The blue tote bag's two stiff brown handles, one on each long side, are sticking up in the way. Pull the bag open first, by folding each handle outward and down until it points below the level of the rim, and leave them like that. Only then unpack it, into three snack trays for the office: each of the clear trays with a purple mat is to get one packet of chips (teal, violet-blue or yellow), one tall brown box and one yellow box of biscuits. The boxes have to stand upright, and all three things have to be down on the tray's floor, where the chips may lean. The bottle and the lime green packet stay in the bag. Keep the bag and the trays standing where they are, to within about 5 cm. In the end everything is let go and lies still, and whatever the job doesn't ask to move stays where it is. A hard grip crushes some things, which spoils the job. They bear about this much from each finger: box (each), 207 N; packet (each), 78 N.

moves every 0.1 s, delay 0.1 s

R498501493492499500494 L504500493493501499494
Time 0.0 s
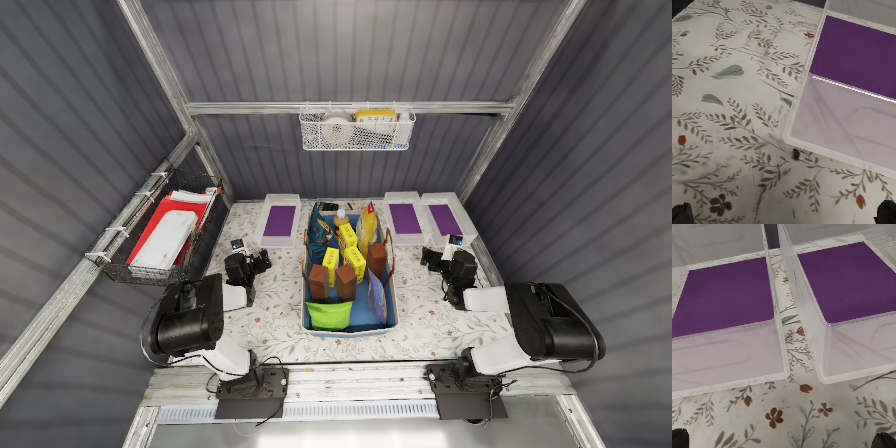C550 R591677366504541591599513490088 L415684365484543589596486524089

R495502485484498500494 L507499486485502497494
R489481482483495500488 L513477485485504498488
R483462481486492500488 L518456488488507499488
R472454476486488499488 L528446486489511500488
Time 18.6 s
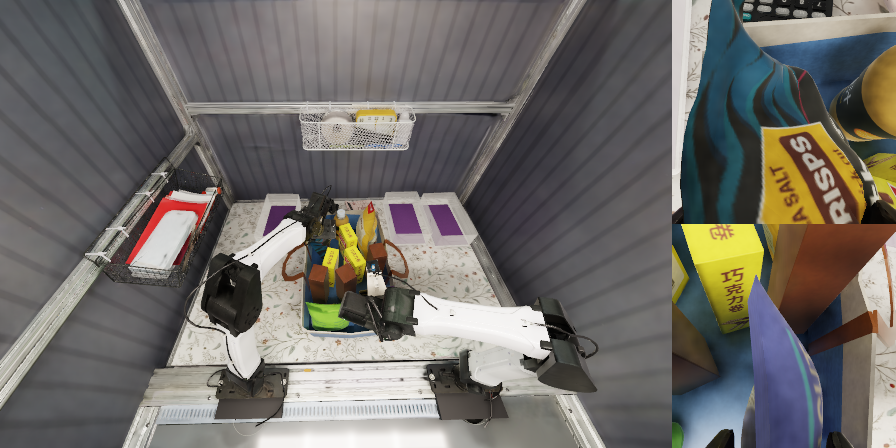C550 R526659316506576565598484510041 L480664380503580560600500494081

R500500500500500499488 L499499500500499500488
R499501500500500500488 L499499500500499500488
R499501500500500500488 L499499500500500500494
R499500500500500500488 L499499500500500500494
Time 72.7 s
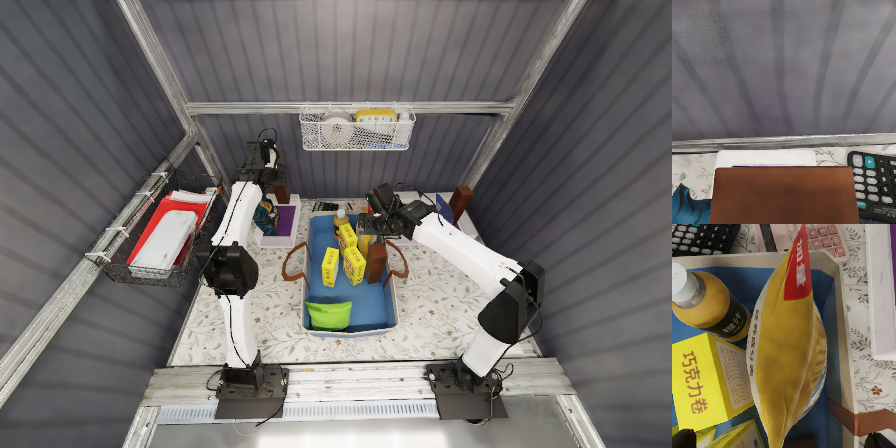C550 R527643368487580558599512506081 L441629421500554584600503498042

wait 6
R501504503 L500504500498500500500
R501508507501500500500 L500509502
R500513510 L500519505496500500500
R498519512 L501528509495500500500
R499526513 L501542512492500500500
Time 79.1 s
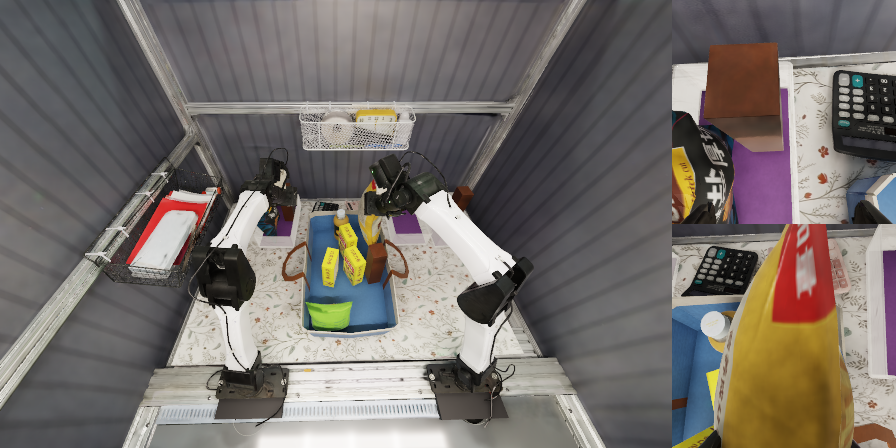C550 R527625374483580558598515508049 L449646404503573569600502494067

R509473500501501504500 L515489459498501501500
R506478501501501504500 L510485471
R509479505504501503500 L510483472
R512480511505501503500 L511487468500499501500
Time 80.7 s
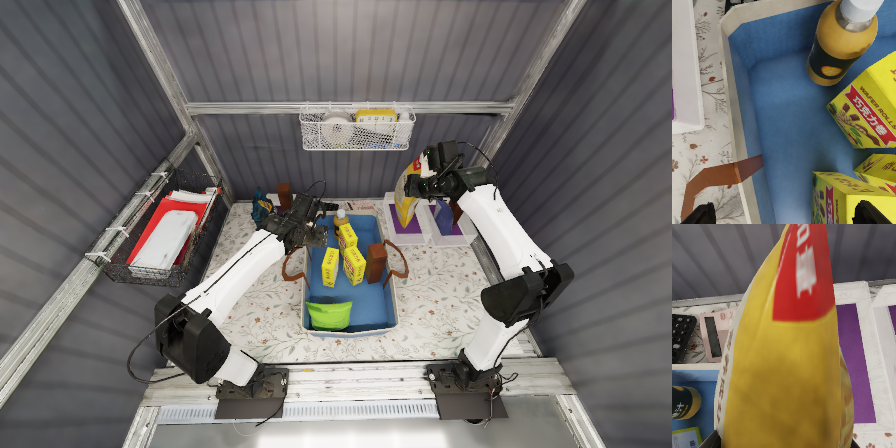C550 R562622390490571570599514499049 L479646360513579560598499479067

R520485514513496501500 L510499469498499502500
R525492515511495500500 L513501463498500502500
R520488511510496500500 L508498472
R513492516508492500500 L507500474499500501500
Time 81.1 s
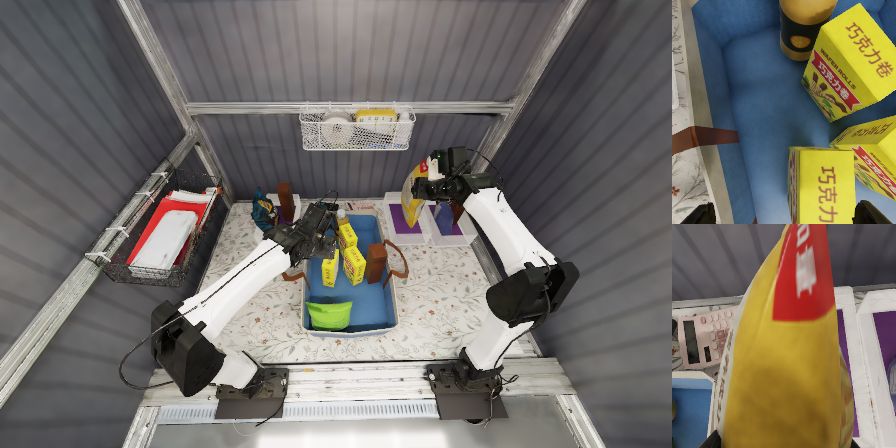C550 R570626394491570571599513500049 L486648350515581557597499476067

R505498521506488499500 L508501476499500501500
R500503521505487499500 L507502478
R496507525503486499500 L505505483500500502500
R494503524503486499500 L497506491
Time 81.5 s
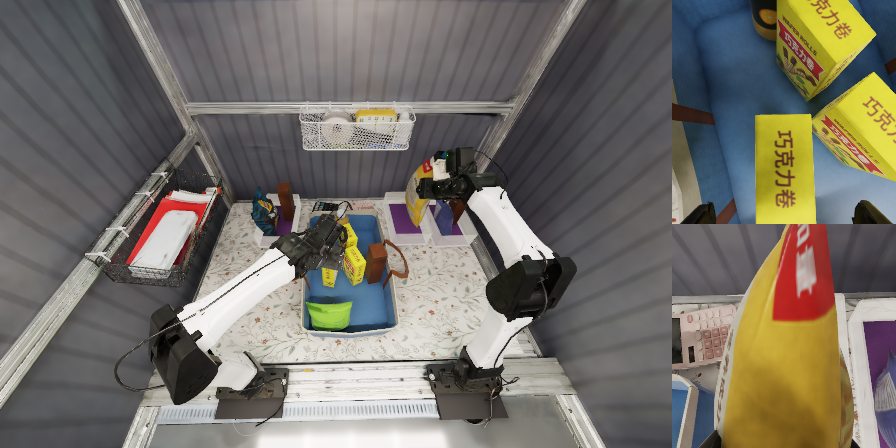C550 R574631398487571570599511508049 L491650343517582555596498473067

R491496523503486500500 L495506496500498502500
R490495517503487500500 L495502499
R492495510502490500500 L497498500
R493496507502492500500 L497498500
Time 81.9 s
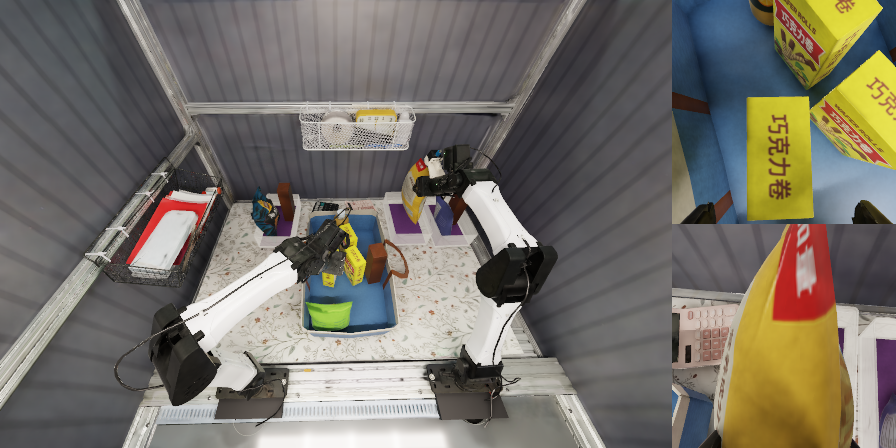C550 R573634405481571567598510518049 L491653341516583553596499473067

R493495508502493501500 L497497500
R494494509502494501500 L496496500
R494494510502494501500 L496496500
R494495509502494501500 L496496500
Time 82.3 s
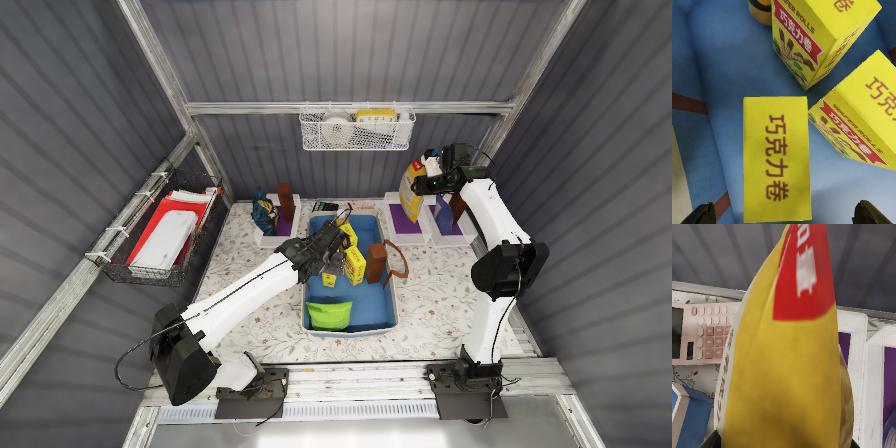C550 R572635407478572566597509523049 L492653341516583554596498473067

R494495508502495501500 L495496500
R495495505502496501500 L496496500
R496494503502497501500 L496496500
R496493501503497502500 L497497499
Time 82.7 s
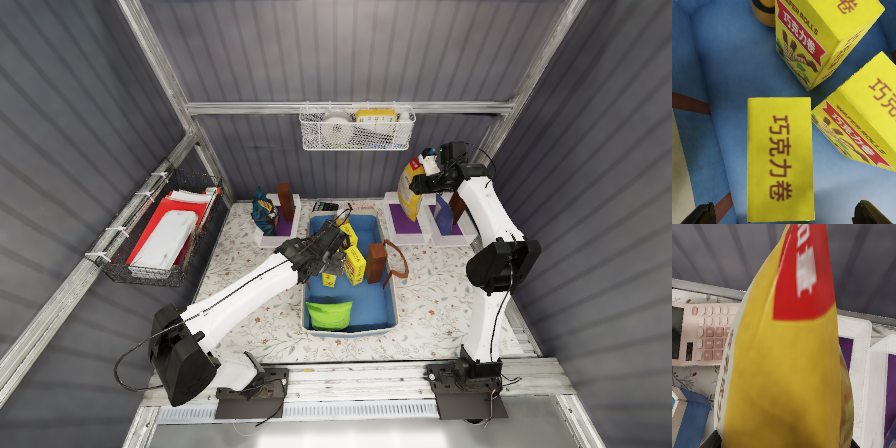C550 R572635409477573564596508526049 L491653341515582555597499474067

R496491502503498502500 L498499499
R496491502503498502500
R496492502503498502500
R497492502503498502500
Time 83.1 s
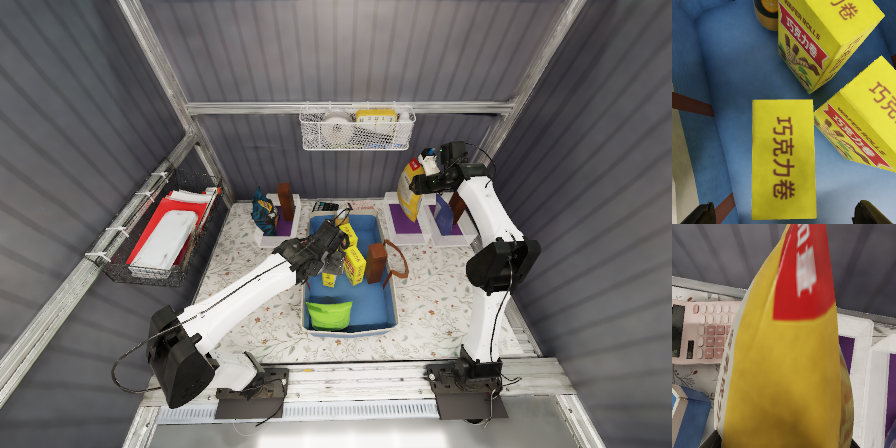C550 R571635409476573564596508527049 L491652341515582556597500475067

R498493502503499502500
R499493502503499501500
R500494502
R500495501
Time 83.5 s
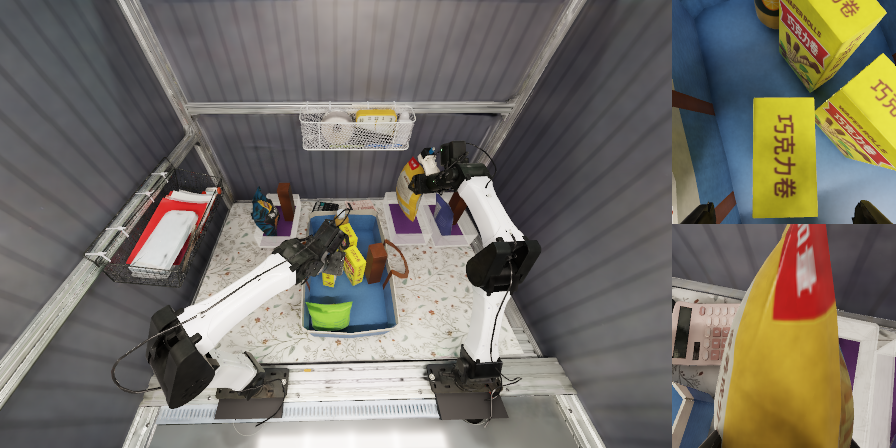C550 R571635409474572564595510528049 L490652341515582555597500475067

R501496501
R501497499
R501498499
R500498498
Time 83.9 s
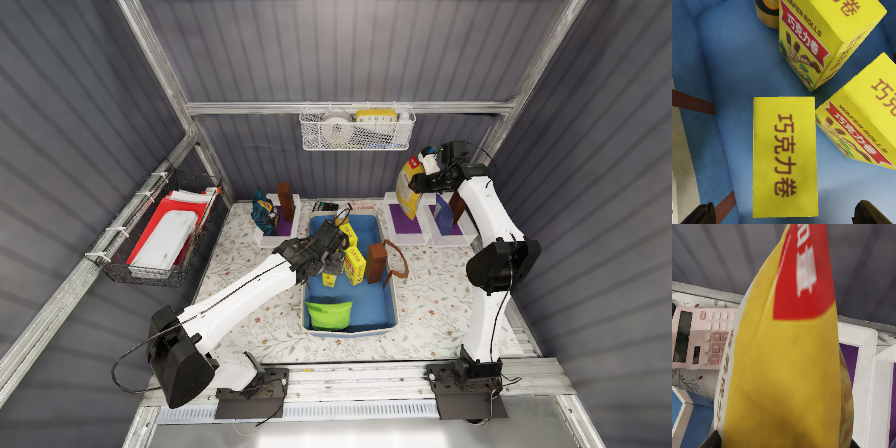C550 R571634410474571565595509528049 L490652341515582555597500475067

R500499498
R500499498
R500498498
R500496499
R500495499
R500495499
R499501500 L501504504
R499506502499501500500 L501509508
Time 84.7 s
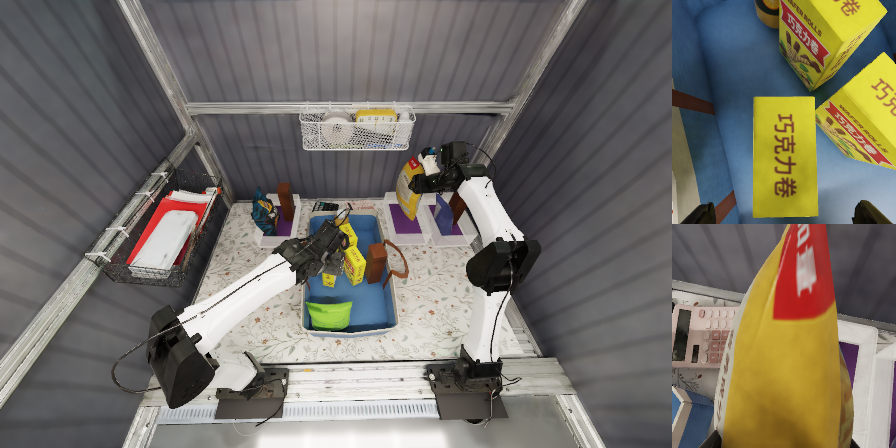C550 R571635410474571565595509528049 L490652341515582555597500475067

R499509502 L503514511
R498512503 L505518513501501499500
R498524505495501500500 L505521514
R497534506493501500500 L505522515
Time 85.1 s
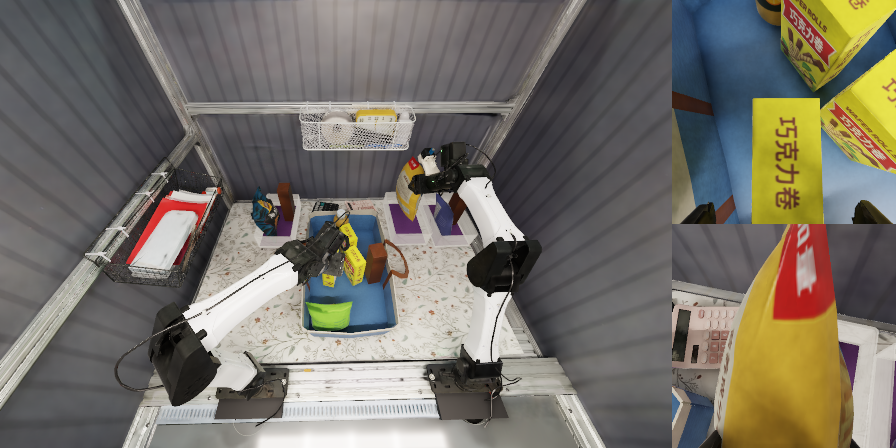C550 R571636410474571565595509528049 L490656342514582555597500475067

R494540512492501500500 L506519515
R492548516490501500500 L507516514
R491552519490501499500 L507512513
R491544513491501499500 L506508511
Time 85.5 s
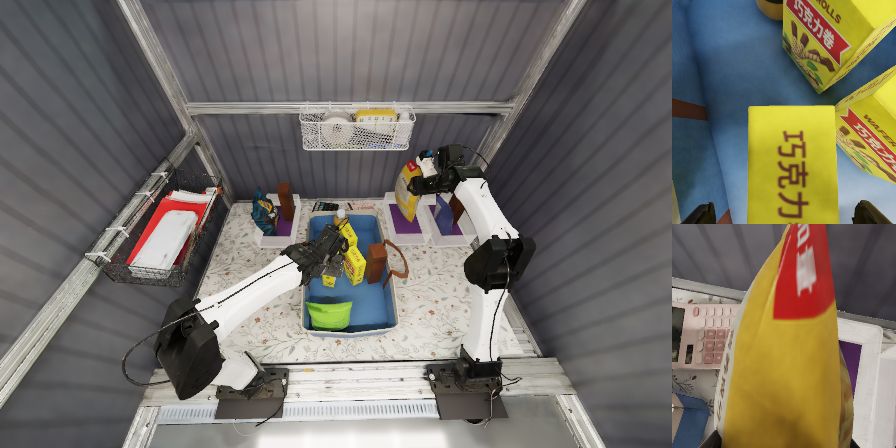C550 R571640412474573563595510528049 L491662344514582555597501475067

R491537507491501499500 L505508510
R492530506493501500500 L504509509
R494529508494501500500 L504511508
R495533507493501500500 L503511508
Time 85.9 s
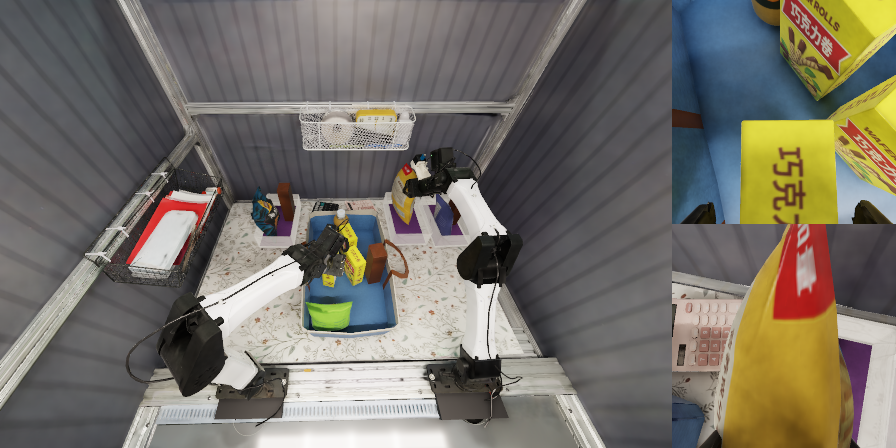C550 R569646415474575561595510529049 L491663346515582556597500474067

R494534507492501499500 L503509507500501500500
R494534505492501499500 L503510507
R494533504492501499500 L503511507499500500500
R495534504493501500500 L502513507
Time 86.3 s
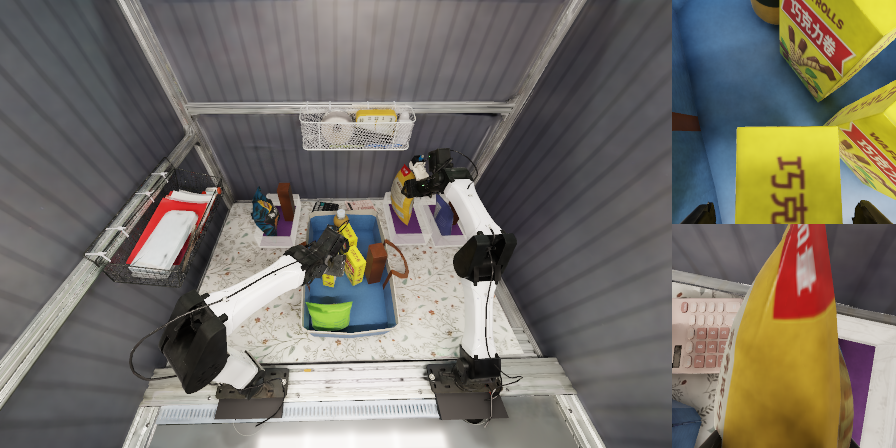C550 R568648417473576560595511529049 L492665347515582556597500474067

R496531503493502500500 L501511507
R496529503494502500500 L501507506
R496528502494502499500 L502505506
R497528502494501499500 L503505505
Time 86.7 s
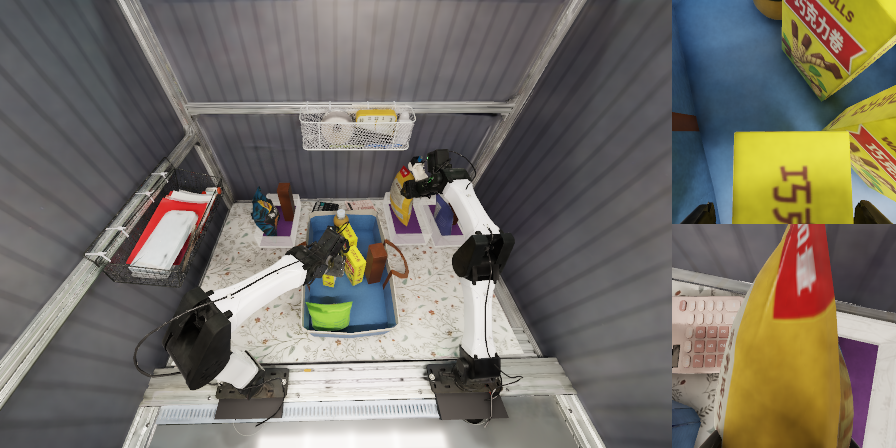C550 R568650417474576559595511528049 L491667347514582555597501475067

R497528502494501499500 L502505505
R496528502494501500500 L502505505
R497524502494501500500 L502504504
R498515501496501500500 L501502502
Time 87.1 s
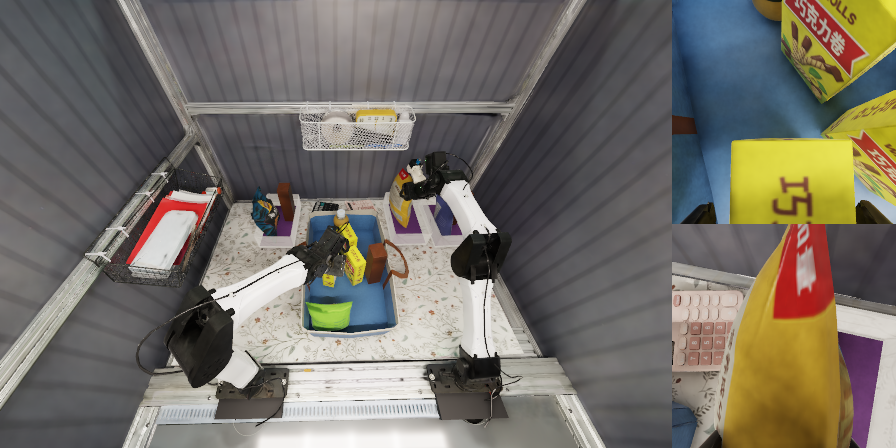C550 R568654417474578557595512528049 L492668348514582555597500475067

R499503500
R501498498
R500498498
R500498498
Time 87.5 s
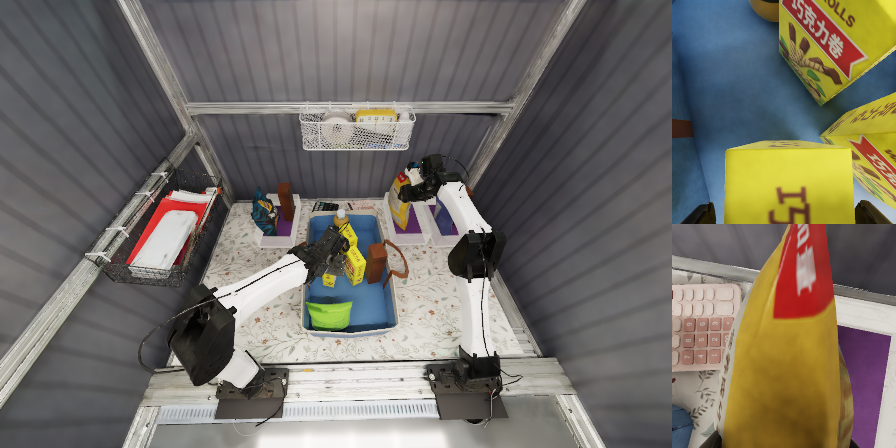C550 R567657418474579555596512527049 L492669349515582555597500474067

R500498499
hold
hold
hold
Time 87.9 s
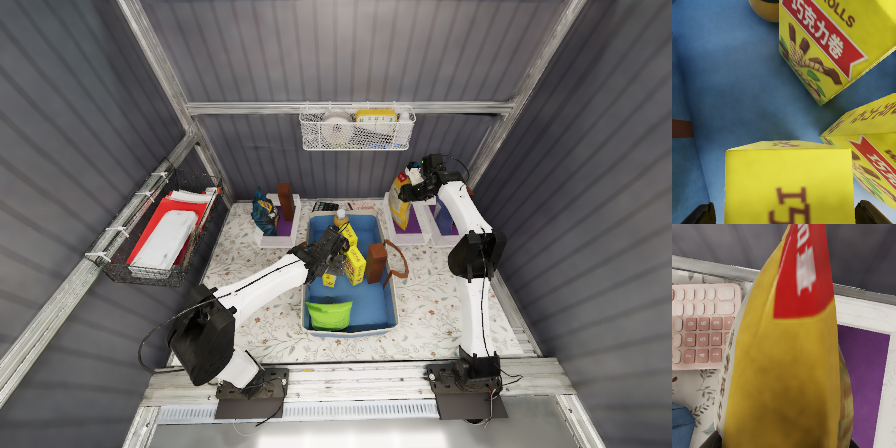C550 R567656418475579555596512527049 L492669349515582555597500474067

R500502500
R500502500
hold
R500502500500500500526 L500499500500500501494
R500502500500500500526 L500499500500500501494
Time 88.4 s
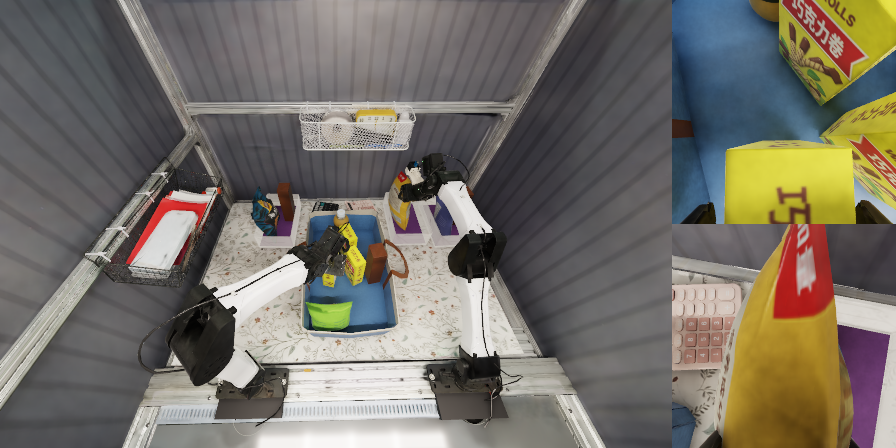C550 R567656418475579555596512527054 L492669349515582555597500474066

R500502500500500500516 L500499500500500501488
R500502499 L500499500500500501488
R500503499 L500499500500500501488
R500503498 L500499500500500501488
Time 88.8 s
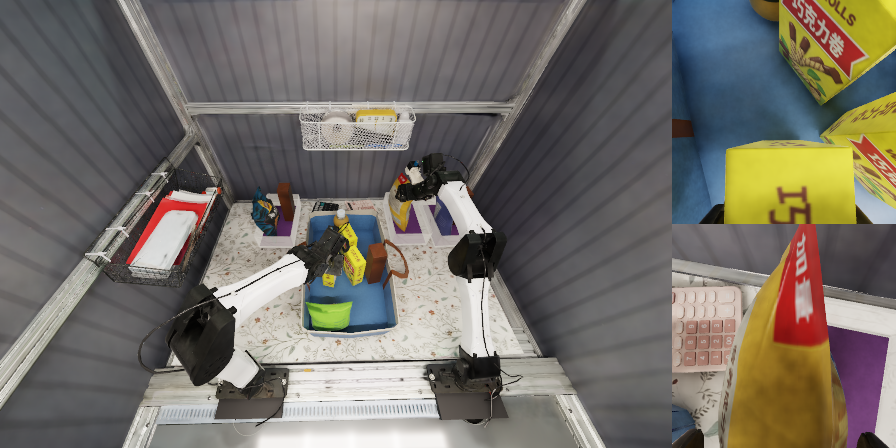C550 R567656418474579556596512527074 L492669349515582555597500474050

R500502498 L500499500500500500488
L501498501500500500488
R500498499 L501499501500500500488
R500495500 L501498501501500500488
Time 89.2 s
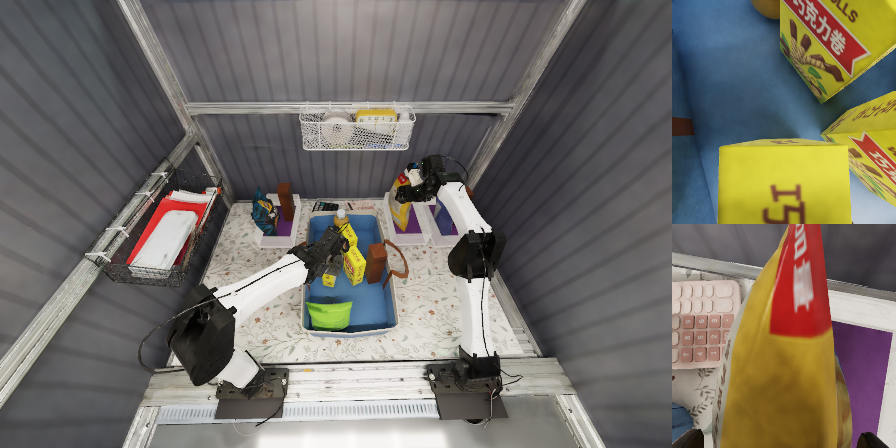C550 R567658418475580555596512526074 L492669348514583554597500474036

R500495500 L501498501501500500488
R500495500 L501498502501500500494
R500495500 L501499502501500500494
R504487491499500500500 L498486498499500501494
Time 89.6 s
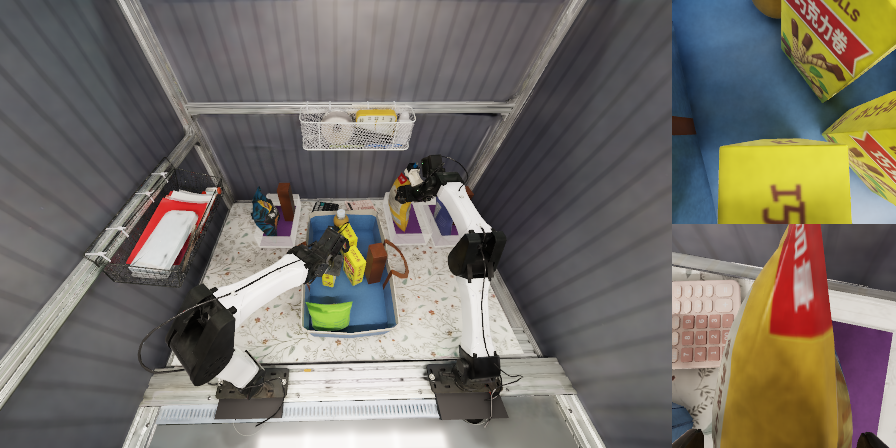C550 R567658418475580555596512526074 L492669348514583554597500474035

R508479482497500499500 L495474494497500503504
R510465474498501499500 L494460495497500502500
R511451470 L493455495497499502500
R504444469503501499494 L490453494497499501500
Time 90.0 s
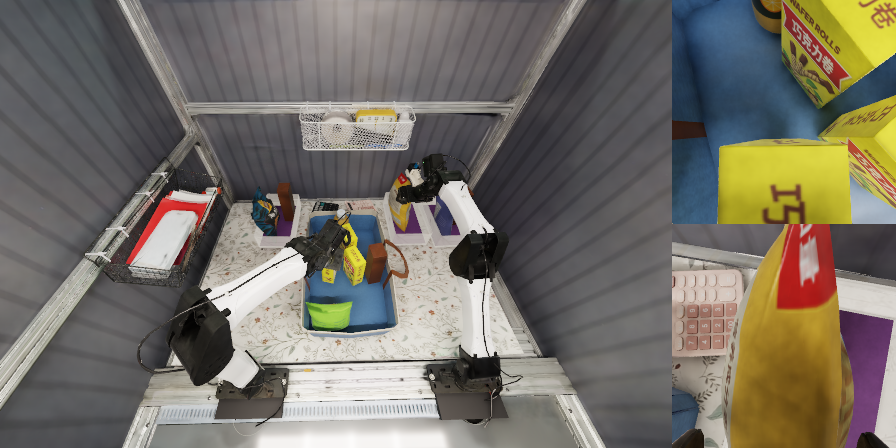C550 R568654414475581552596513526074 L492660349513583554597501474035

R499449468503501498494 L488453494497499501500
R493467469502502498490 L485457498497497500500
R487484471499502497494 L482461503497496499500
R484496475498501497500 L483468505496496499500
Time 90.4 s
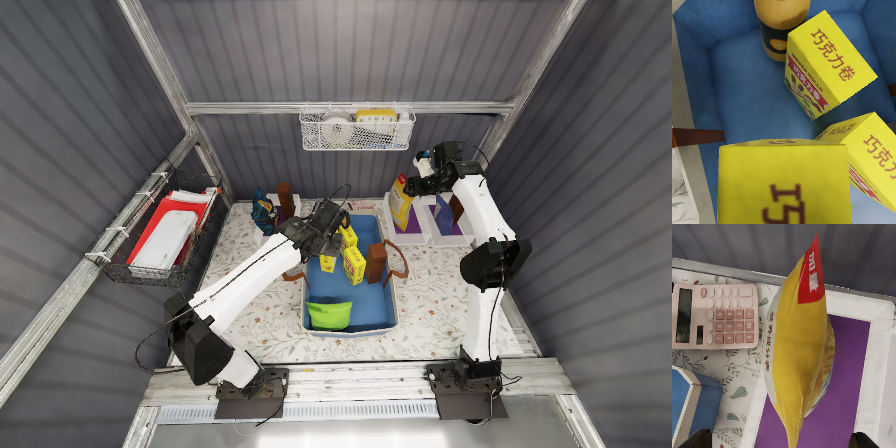C550 R567637405476578557596510526064 L491642351514582556597500476035

R480497479 L485474509497496499500
R478497478501501498500 L487476512497497498500
R475493477503501498500 L487475516498497497500
R483489485504501499500 L490483511498499498500
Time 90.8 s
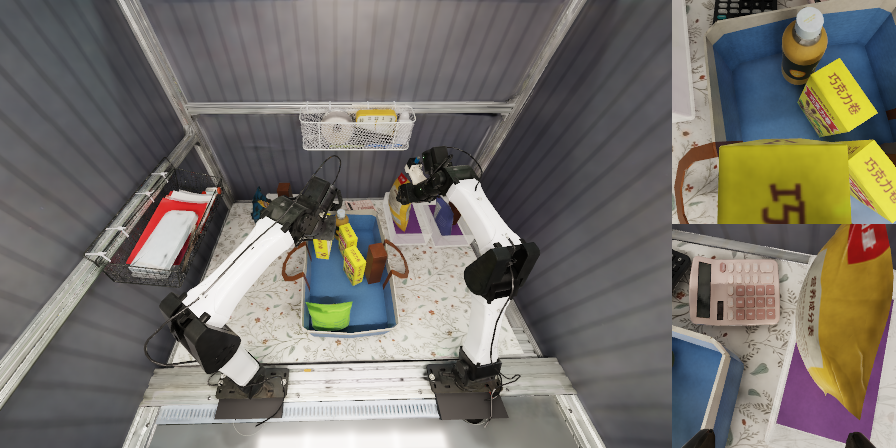C550 R559639396477581554596509527063 L486630357512580558598498482035

R481489487505501499500 L489487512499499498500
R478493487504501499500 L488489514500500499500
R473499482503501499500 L486485521502500498500
R466499480503499499500 L479485525504499499500
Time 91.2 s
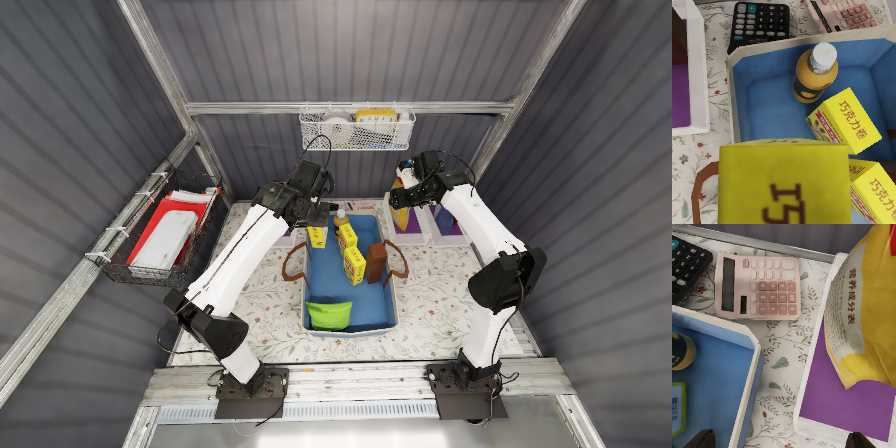C550 R550637390477580556595507529063 L482623363512579561599497485035

R466500480503499499500 L474489525504500500500
R469500482503500499500 L471491526504500500500
R470502482503501499500 L470495528505500500500
R471503483503501499500 L470496529507500500500
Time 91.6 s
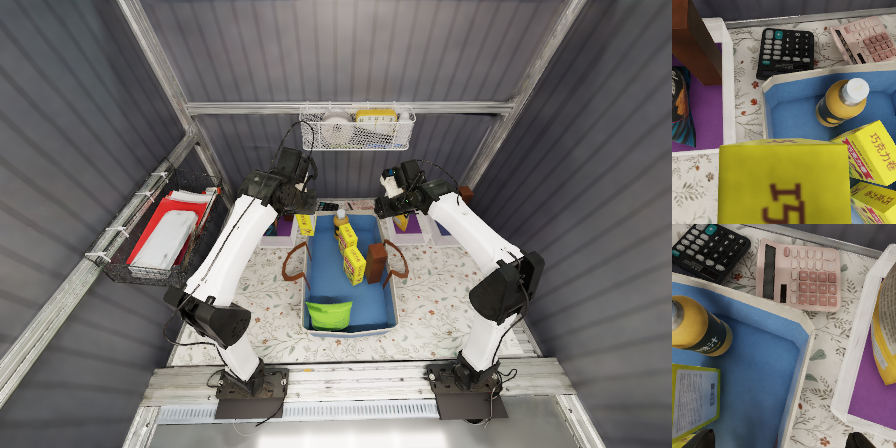C550 R537639382475580555594506534063 L471619371508576564599499489035

R471504483503500499500 L470497529508500500500
R481501489503501499500 L481499523506501500500
R481501489503501499500 L482505523506501500500
R479501488503501499500 L481510526507501499500
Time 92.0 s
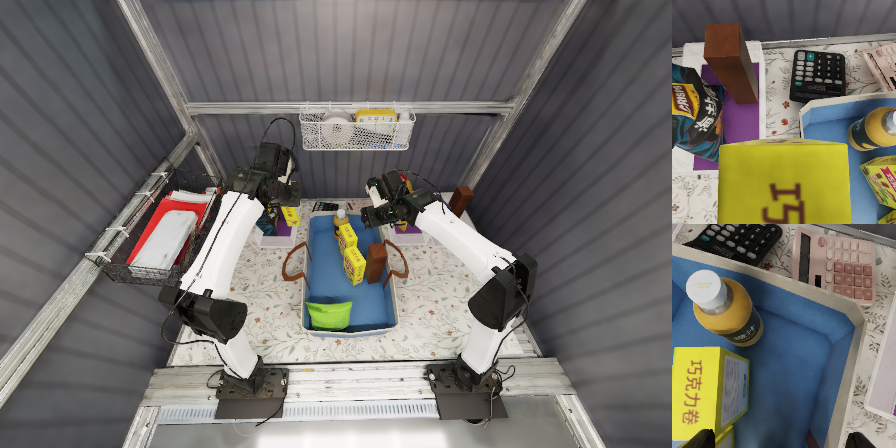C550 R526641375474580554593504537063 L460618378503572569600502493035

R472504484503500499500 L474516531508500499500
R479502488 L480508524508500499500
R482503491 L485508522509501498500
R486503495503502500500 L489511519508502498500
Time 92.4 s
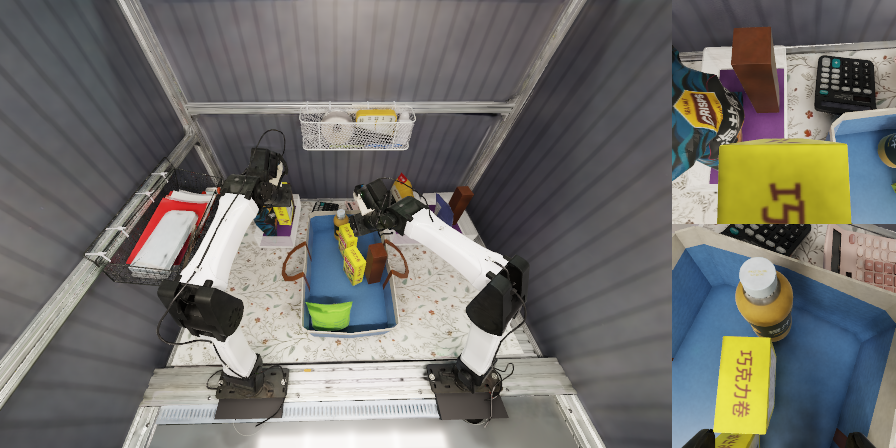C550 R516643369473579554591503541063 L451625384500571570600504496035

R486506495503502499500 L488517517507501498500
R485508494502500499500 L486511515507500498500
R490506497 L492500512508501497500
R495509502 L496497509508502497500
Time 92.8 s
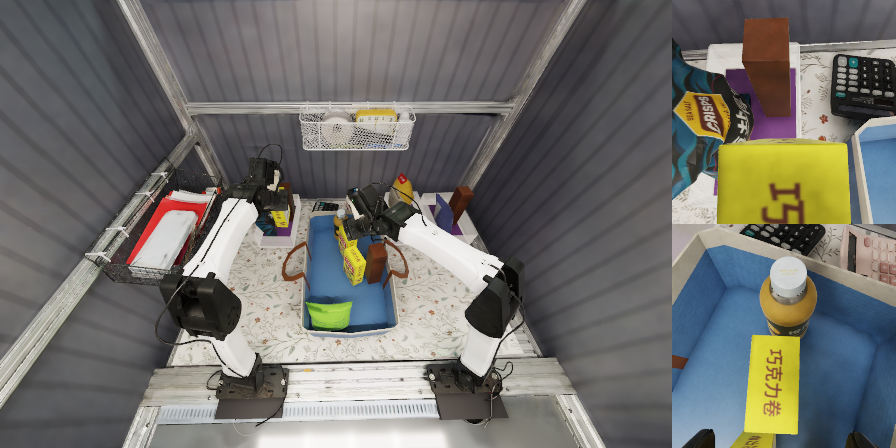C550 R511643366472578556591503542063 L446633388498571571600505497036

R499512504 L497499507506502497500
R499515504499502498500 L497501504505501497500
R498515503499502497500 L497499503505501497500
R498515504499501497500 L497499503504501498500
